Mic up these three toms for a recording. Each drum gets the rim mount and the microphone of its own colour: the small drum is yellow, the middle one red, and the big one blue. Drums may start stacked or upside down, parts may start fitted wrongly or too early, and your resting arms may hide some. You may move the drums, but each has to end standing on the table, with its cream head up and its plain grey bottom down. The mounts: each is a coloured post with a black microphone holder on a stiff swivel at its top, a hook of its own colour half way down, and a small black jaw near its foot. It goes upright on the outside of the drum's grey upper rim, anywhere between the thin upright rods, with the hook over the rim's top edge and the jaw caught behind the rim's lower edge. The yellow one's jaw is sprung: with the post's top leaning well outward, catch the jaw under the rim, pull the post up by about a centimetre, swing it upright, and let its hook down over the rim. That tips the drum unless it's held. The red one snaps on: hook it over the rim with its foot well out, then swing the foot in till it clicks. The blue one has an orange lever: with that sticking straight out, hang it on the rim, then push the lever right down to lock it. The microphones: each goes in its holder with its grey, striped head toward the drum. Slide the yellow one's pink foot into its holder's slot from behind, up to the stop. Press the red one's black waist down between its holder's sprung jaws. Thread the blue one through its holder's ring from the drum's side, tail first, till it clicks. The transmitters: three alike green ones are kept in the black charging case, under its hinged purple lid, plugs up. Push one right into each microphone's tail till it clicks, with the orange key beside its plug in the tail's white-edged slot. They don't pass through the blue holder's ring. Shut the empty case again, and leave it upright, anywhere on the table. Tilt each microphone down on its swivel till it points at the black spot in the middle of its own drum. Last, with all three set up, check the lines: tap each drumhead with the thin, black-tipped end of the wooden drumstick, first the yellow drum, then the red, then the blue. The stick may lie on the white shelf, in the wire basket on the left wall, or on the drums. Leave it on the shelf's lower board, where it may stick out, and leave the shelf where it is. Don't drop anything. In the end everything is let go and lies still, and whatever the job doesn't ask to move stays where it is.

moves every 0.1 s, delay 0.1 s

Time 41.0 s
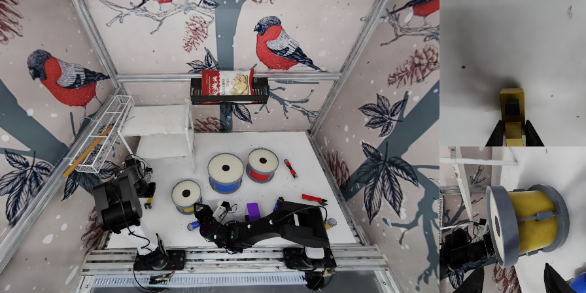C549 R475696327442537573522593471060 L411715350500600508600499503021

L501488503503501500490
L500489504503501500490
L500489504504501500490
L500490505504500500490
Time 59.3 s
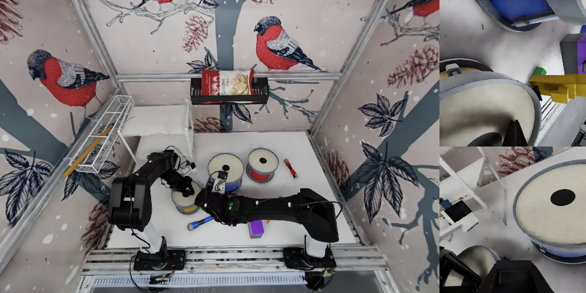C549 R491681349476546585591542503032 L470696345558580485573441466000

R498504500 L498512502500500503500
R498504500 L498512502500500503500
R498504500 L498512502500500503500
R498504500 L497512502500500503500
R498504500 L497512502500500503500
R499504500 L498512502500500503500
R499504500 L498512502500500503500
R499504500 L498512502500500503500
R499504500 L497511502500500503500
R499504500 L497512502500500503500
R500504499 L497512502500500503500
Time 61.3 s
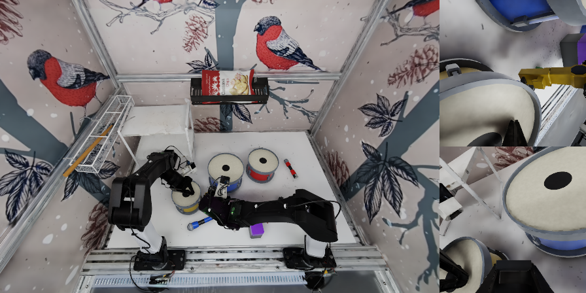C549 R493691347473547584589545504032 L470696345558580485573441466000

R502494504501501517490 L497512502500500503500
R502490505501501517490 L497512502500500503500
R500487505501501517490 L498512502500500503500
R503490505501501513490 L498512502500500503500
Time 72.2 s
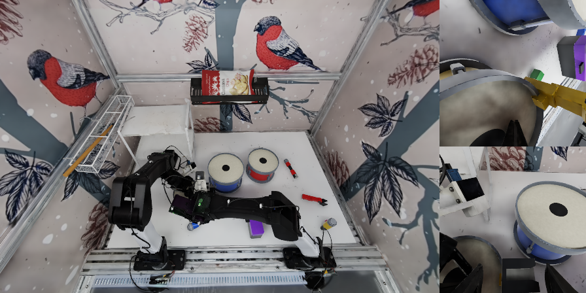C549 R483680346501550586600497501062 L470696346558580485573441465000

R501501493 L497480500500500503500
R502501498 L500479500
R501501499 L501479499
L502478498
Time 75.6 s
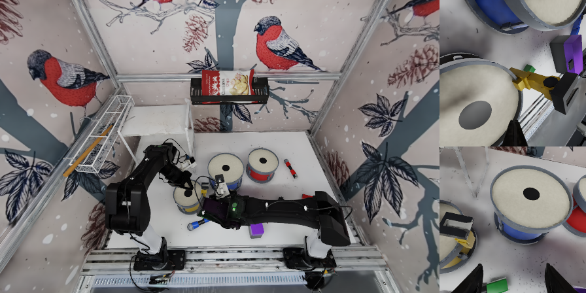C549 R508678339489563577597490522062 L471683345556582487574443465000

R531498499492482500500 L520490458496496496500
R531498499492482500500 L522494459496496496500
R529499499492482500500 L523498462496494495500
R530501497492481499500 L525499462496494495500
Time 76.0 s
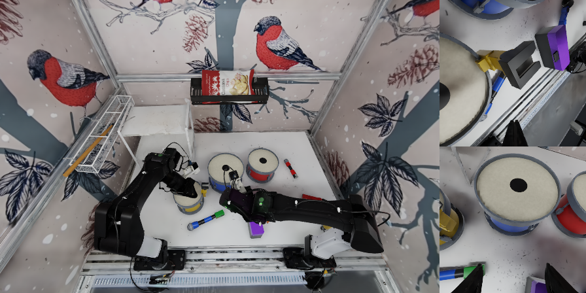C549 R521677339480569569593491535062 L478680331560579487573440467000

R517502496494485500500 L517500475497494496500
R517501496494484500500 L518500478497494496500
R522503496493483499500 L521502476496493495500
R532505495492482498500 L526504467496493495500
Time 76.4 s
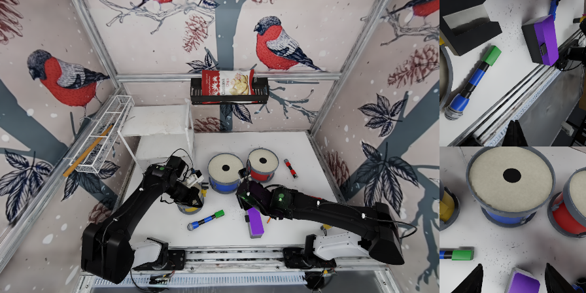C549 R530678340474574561588493547062 L484679321563577487572436471000

R523502496495486499500 L519502477497494495500
R521504492494483498500 L520502482497492495500
R523507492492481497500 L524505483496490494500
R534508493491481497500 L530507474496491494500
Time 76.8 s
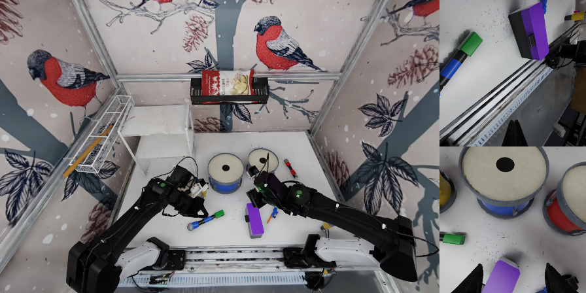C549 R539677340469577555584495554062 L490679312567573487569433475000

R537506492491480497500 L533508476497489492500
R533506488491477497500 L535510485498485491500
R531508487490476497500 L537513491498483491500
R524507486491477498500 L540517503499480489500
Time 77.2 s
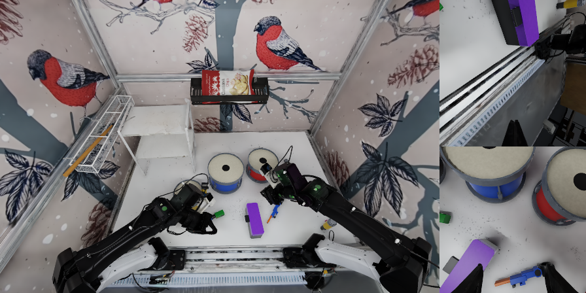C549 R556678342468584544577496564062 L500684297572568484565426481000

R517503487493479500500 L543519513499479486500
R509498489496480502500 L543519520500478485500
R501494492498484503500 L540516530501479483500
R496494495500488504500 L538515538502481482500
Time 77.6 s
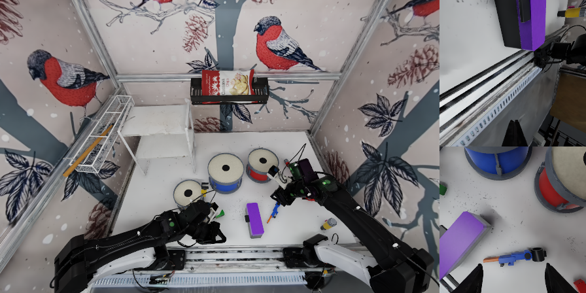C549 R564680340465588534569499573062 L509694295577563490562422494000

R492495496500491504500 L534514543504482480500
R492496498500494504500 L529509546505485480500
R492496499500495503500 L525500544507488480500
R493496500500496503500 L523492541508491481500
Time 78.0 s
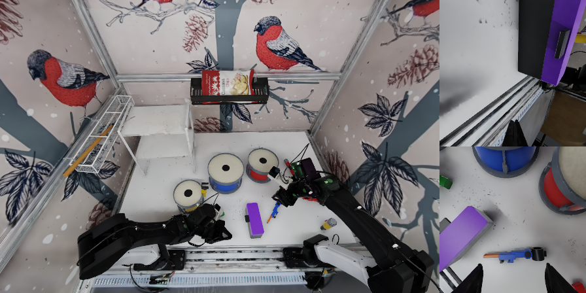C549 R563680339463588531565500576062 L515708305581559499559419508000

R494496500500497503500 L520490533508494483500
R496496500 L515490525508496485500
R498498500 L513490520507497488500
L512490517506497490500
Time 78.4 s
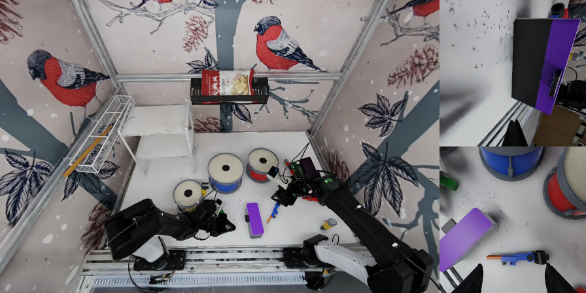C549 R561679339460587530562502578062 L519709312586551504551414509000

L511491515506497491500
L511492515505497492500
L512491516505497493500
L512490517506497493500
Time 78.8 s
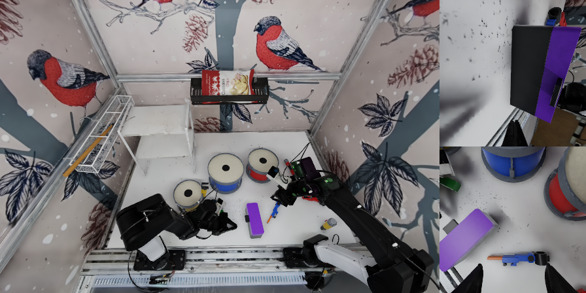C549 R561679339460586530562502578062 L520711313587550504549413509000

L513489518506497493500
L510489515506497493500
L508489513505498494500
L506488511505498494500
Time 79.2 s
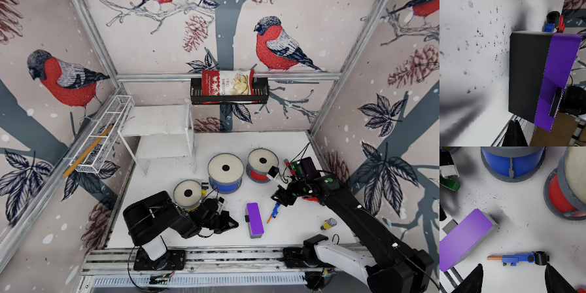C549 R561679339460586530562502578062 L522711315588548505548412509000

L506489510505498495500
L505490510505498495500
L505490510505498495500
L505491509505498496500
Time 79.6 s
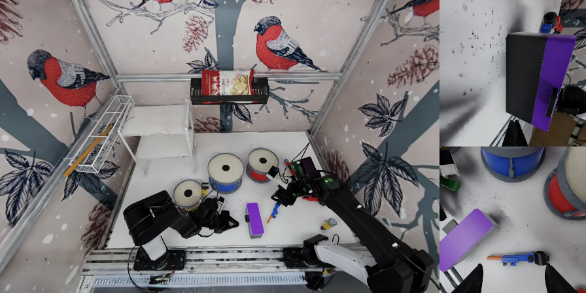C549 R561679339460586530562502578062 L522710316588546506546412508000

L504493507504498497500
L503495505503498498500
L501499503
hold
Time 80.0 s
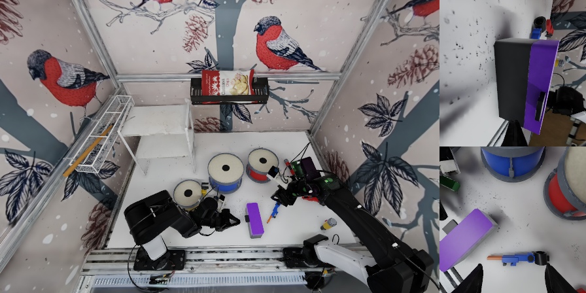C549 R561679339460586530562502578062 L523708318590543508543410506000

hold
hold
hold
hold
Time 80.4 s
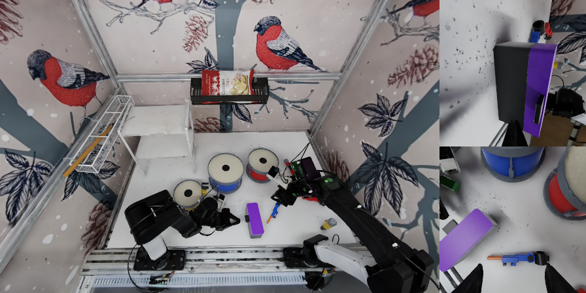C549 R561679339460586530562502578062 L523708319590543510543410505000

L499501499
L499501499
L499501499
L499501499
hold
L499501499
L499501499
L499501498
L499501498
L499501498
L508500500
L517499501
L525494502
L528490504
L523483505
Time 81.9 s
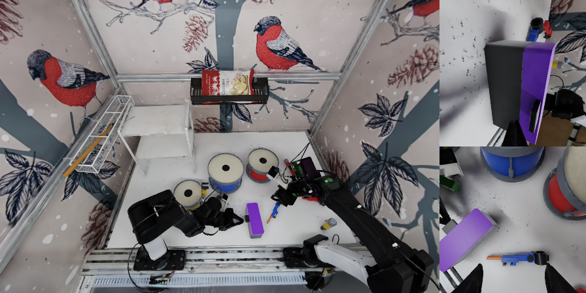C549 R561679339460587530562502578062 L529706318590543509542410505000

L517479504
L517475504
L521469504
L526471505
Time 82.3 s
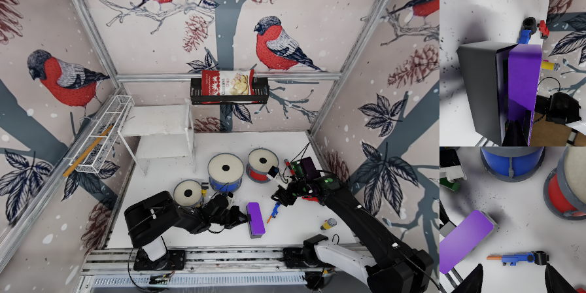C549 R561679339460587530562502578062 L535701319589544509544410506000

L527476505
L529482504
L531488504
L532497505
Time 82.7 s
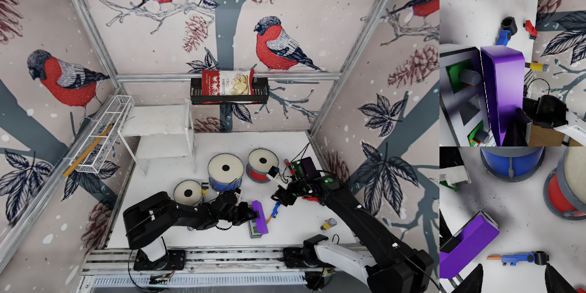C549 R561679339460587530562502578062 L544695320590543509543410505000

L531502505
L522503504
L518503504
L517502504
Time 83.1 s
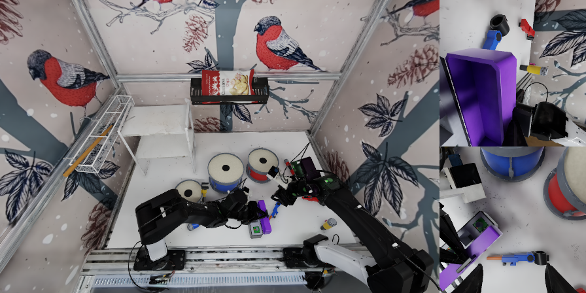C549 R561679339460587530562502578062 L551695321590544509543410506000

L515501503
L503492502
L491483500
L491483500
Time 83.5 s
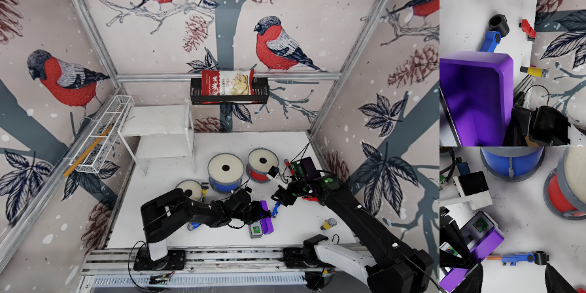C549 R561679339460587530562502578062 L553696321589545509545411506000

L493485499
L496493500
L496500500
L496499500
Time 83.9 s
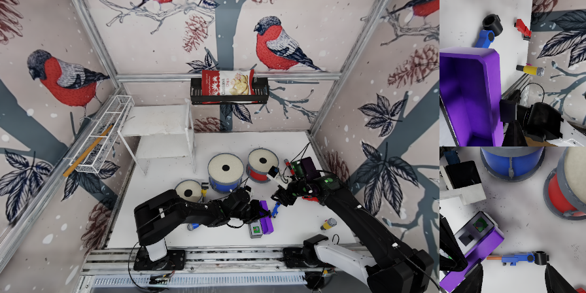C549 R561679339460587530562502578062 L552692321589544509544410506000

L497498500
L497498500
L498496501
L499496501
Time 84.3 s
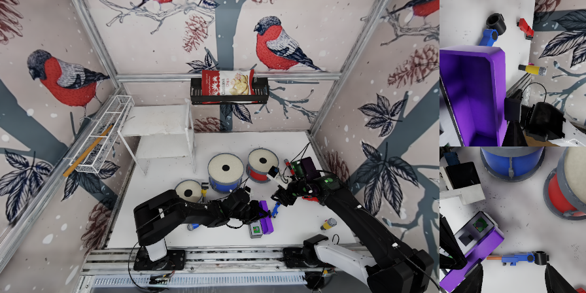C549 R561679339460587530562502578062 L551693321589545509544411506000

L500497501
hold
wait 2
R496501499498503499500 L490495497
R493503498496507498500 L481490494
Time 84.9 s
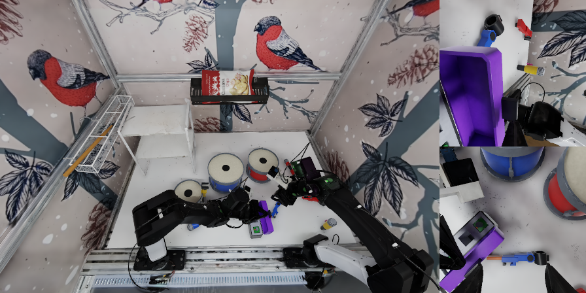C549 R562679339460587530563502578062 L551692321589544509544410506000

R490504497494511496492 L469491489
R488503497493514496492 L464494485
R489501498494516496495 L463502482
R491499499494518496495 L463507481
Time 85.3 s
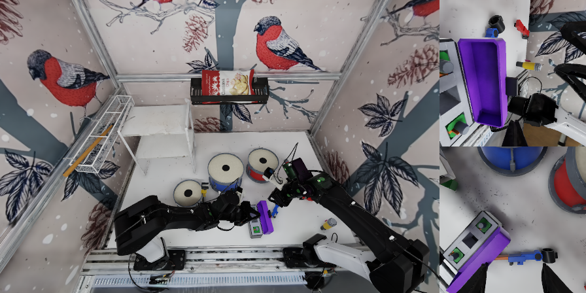C549 R558682337467591527569504572055 L539689317590543511543410505000

R491499498493518495495 L464508480
R491500498492518495500 L463508480
R489502496491520494494 L466507481
R487503494490523494494 L469507483
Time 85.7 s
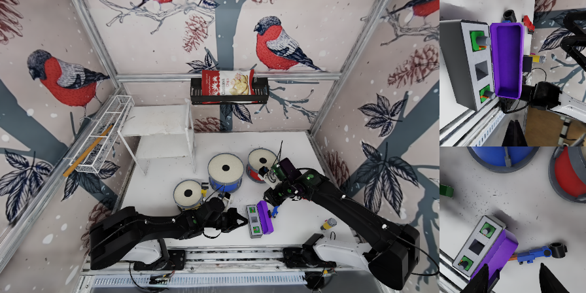C549 R553683336476594524579505560048 L526690311590543511542409505000

R485503493489524493494 L481507489
R486503493488526492500 L491508493498502502500
R487504493488526492500 L499508496498502503500
R487504491488526492500 L500507497498502502500
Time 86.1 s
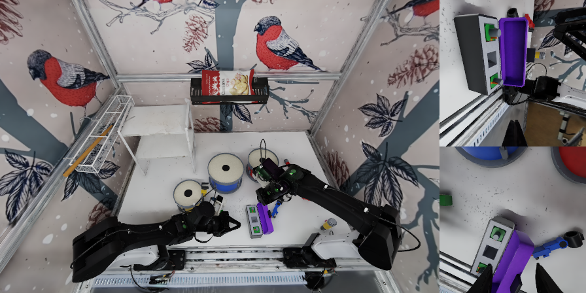C549 R547685335485597517589506545043 L522690309590542511541409505000

R488505490488525492500 L500507497498502502500
R490504490489523492500 L500506497
R494503491491519493500 L500506498
R498504491493514494500 L500505499
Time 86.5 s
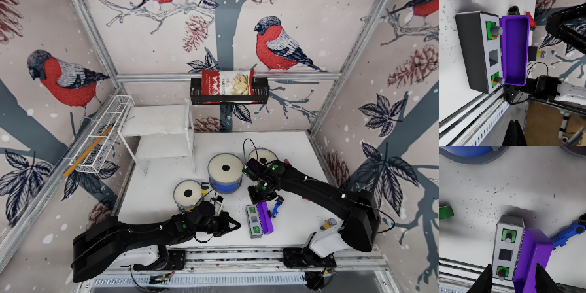C549 R541688334495600508598504521043 L522691308590543510542410505000

R500504491495510495500 L500503499
R500505492495507496500
R499505492496505496500
R499506493496505497500
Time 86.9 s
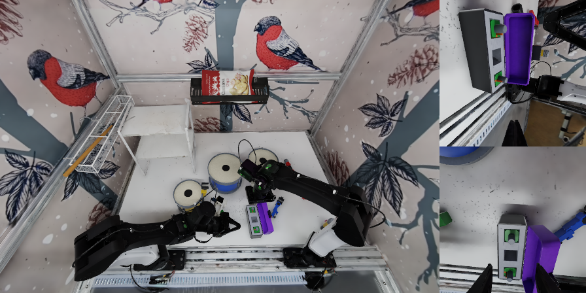C549 R541690333498600504599501512043 L522691308590543509543410506000

R498505493496504497500
R499503494497502498500
R499501494497501498500
R499499494
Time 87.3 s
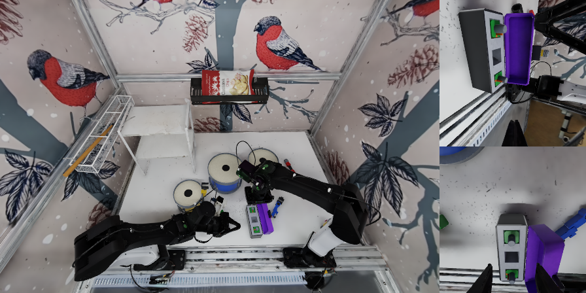C549 R541692332500600503600500509043 L522691308590543509543410506000

R499499494
R499499495
R499499495
R500499495
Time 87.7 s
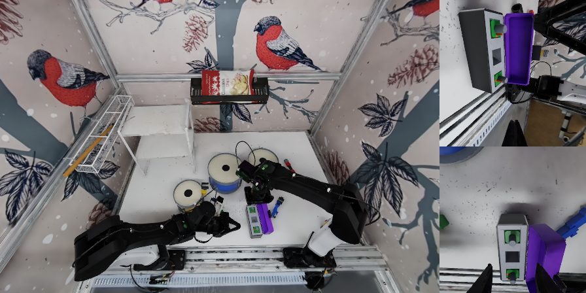C549 R540692332500600502600500509043 L522691308590543509543410506000

R501499496
R502499497
R502499499
hold
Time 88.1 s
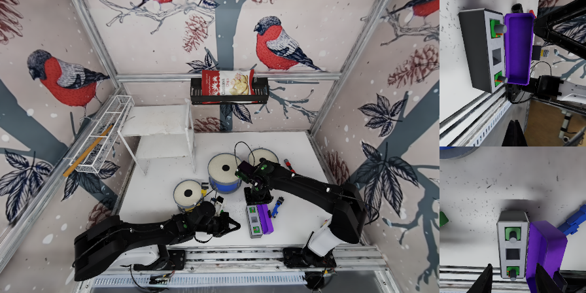C549 R540692331501600501600499509043 L522691308590543509543410506000

hold
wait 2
R500510500
R500519500501499501500
R500530500501498501500
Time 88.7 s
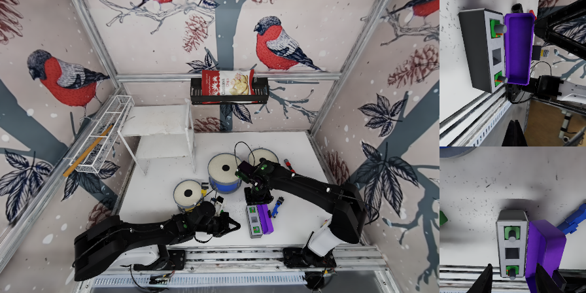C549 R540693331501600501600499509043 L522691308590543509543410506000

R500536500
R497533502501497502500
R496530503501497502500
R496525503502497502500
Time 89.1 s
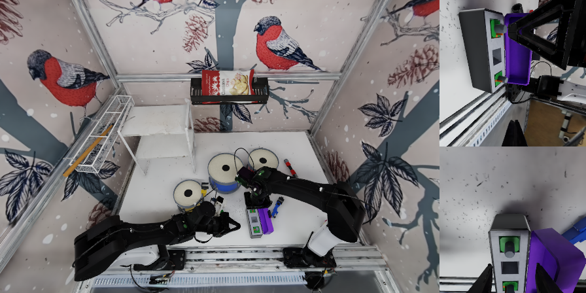C549 R541702330502600500599498510043 L522691308590543509543410506000

R497521503502498502500
R498515502
R499510502
R500507501501498501460
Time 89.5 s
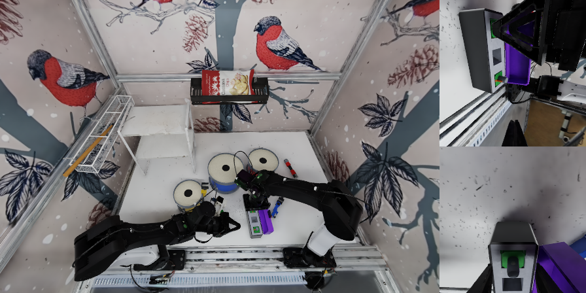C549 R540706331500600501599500511043 L522691308590543509543410506000

R502507500500498500460
R503507499500499500480
R503507499500499500490
R503507498499499499490
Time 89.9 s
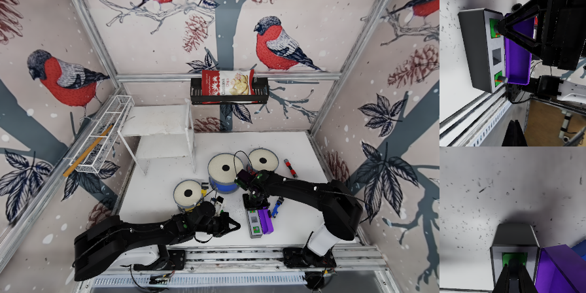C549 R540706331500600502599500511011 L522691308590543509543410506000

R504507498499499499490
R504499498
R504491498
R503482498
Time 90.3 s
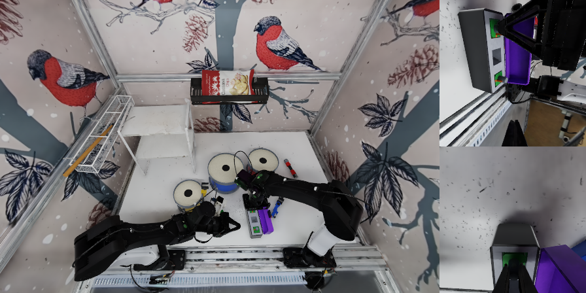C549 R540706331500600502599500512011 L522691308590543509543410506000

R502473499
R502466499
R502465499
R503473498
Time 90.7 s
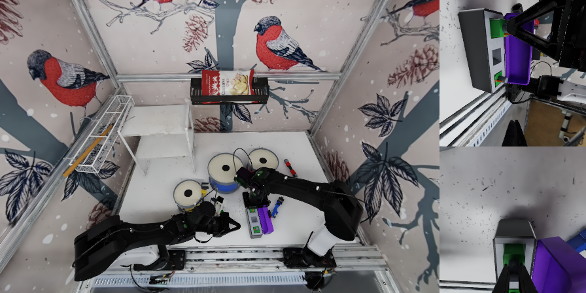C549 R540700331501600500599499512011 L522691308590543509543410506000

R503480498
R503486498
R502487499
R502487499
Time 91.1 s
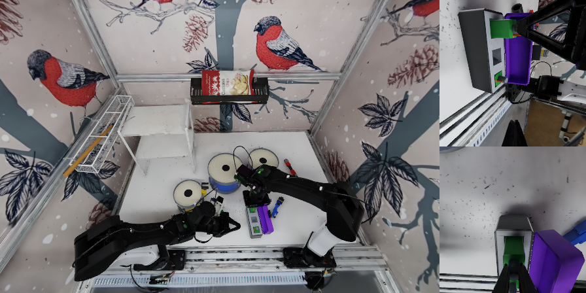C549 R540698331501600500599499512011 L522691308590543509543410506000

R502489499
R502493499
R501498499
hold
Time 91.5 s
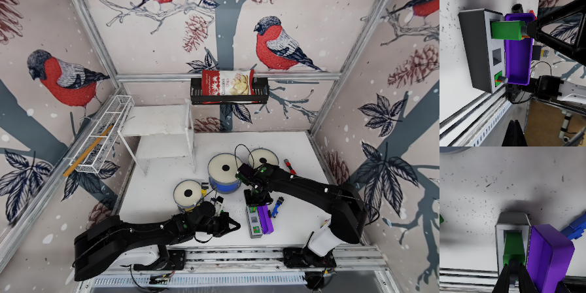C549 R541695330501600500599499512011 L522691308590543509543410506000

R498501502
R497500503
R497500503
R497500503
R498501502
R498501502
R498501502
hold
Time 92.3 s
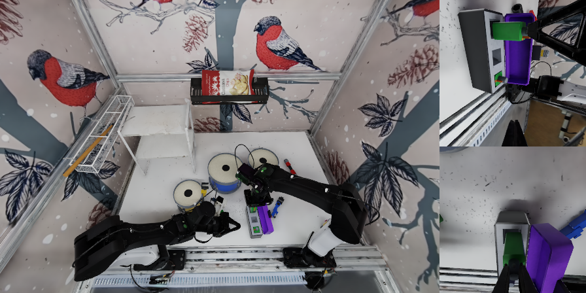C549 R540695331500600501599500512011 L522691308590543509543410506000

hold
hold
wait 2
R500491502503502501490 L494492501499500502514
R499481504506504503490 L489484501497500504508
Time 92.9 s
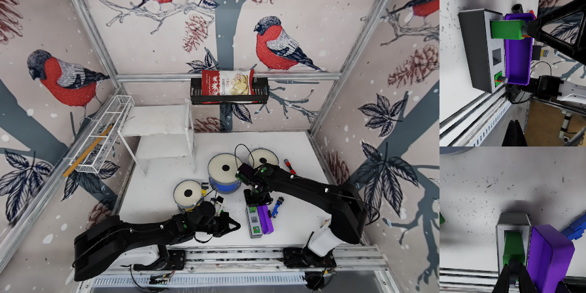C549 R540695331500600501599500512011 L521691308589544509544410506003

R497476507510507505490 L483471504495500506515
R497474509513509507490 L482463507493502508508
R497478509514510507490 L481466505491503510507
R497483510514510507490 L480474506488505512513
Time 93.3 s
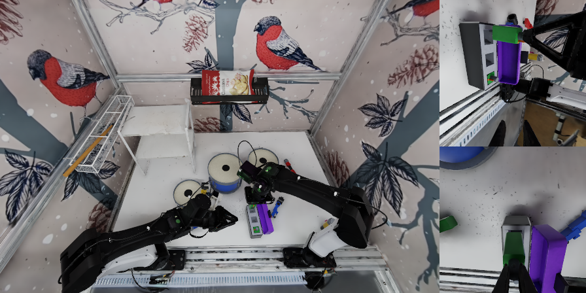C549 R539688333494599511600506507011 L516678313588546512545411511018

R496486511515511507490 L479480507484506514513
R497489511514511507490 L480480510483506513507
R498489511515512507490 L485480513482507510513
R497488513515512507490 L488482515481507508512
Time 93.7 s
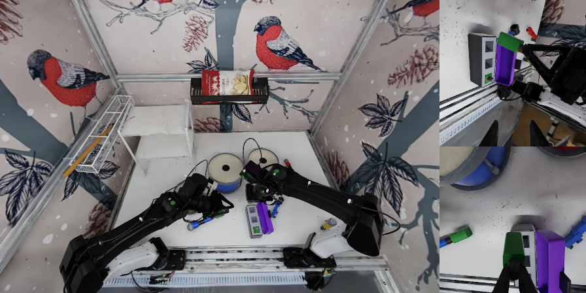C549 R538684335488596524599513500011 L511669321583556507554418522036

R497488513516512508490 L491483516481507506507
R496487515516512508490 L496484519481506504506
R496486515517512509490 L500484521482505502506
R495485516517512509490 L502486523482505500500
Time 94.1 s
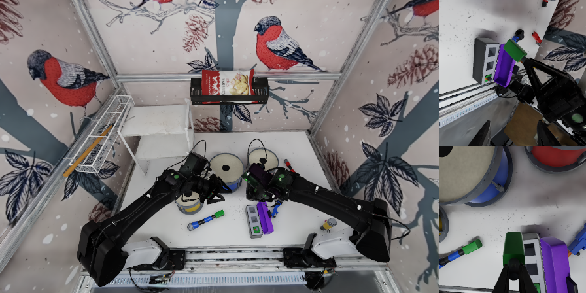C549 R536680338484591538598520493011 L509664332579561498558426535047

R495484516517512509490 L505488525482504499500
R495484517517513509490 L507490527482503497500
R495484517517512510490 L509490527483502496500
R496483516518513510490 L512494526483501496500
